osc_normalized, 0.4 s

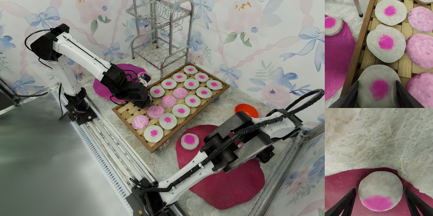R 445 -424 24, 5 8 -100, -14 -99 -8, 93. L 259 78 79, 62 12 -78, 17 -99 -1, 65. Camera -20 -375 672, 41 46 -79, 74 -67 0

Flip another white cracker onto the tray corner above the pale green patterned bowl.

[0.003, 0.000, 0.026, -0.007, -0.017, 0.003, -0.16, 0.001, -0.007, 0.017, -0.009, 0.007, -0.001, -0.67]
